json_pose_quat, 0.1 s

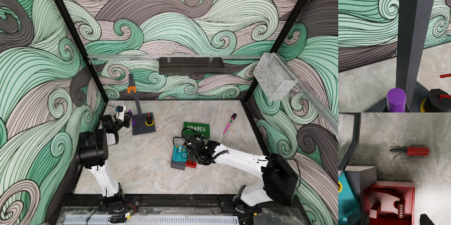R 227 -91 73, 35 6 -93, -20 -97 -14, 53. L 489 311 137, 88 -45 -15, -45 -89 2, 13. Camera -123 49 879, 64 1 -77, 0 -100 0
{"right": {"position": [0.227, -0.091, 0.073], "rotation": [0.053, -0.976, 0.114, -0.175], "gripper": 0.053}, "left": {"position": [0.489, 0.311, 0.137], "rotation": [0.159, 0.740, -0.169, 0.632], "gripper": 0.013}}

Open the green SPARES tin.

{"right": {"position": [0.255, -0.100, 0.096], "rotation": [0.031, -0.973, 0.095, -0.210]}, "left": {"position": [0.487, 0.307, 0.155], "rotation": [0.156, 0.722, -0.183, 0.649], "gripper": 0.000}}
